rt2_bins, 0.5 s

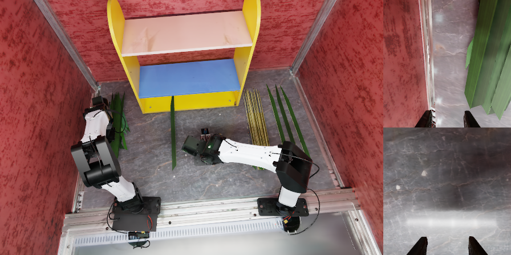R 189 17 77, 30 6 -95, 9 -100 -3, 37. L 253 484 99, -9 46 -89, 12 -88 -46, 30. Camera -150 47 968, 48 3 -88, 1 -100 -2

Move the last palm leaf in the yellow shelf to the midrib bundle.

0 127 173 126 128 127 130 145 128 128 128 128 128 128 168
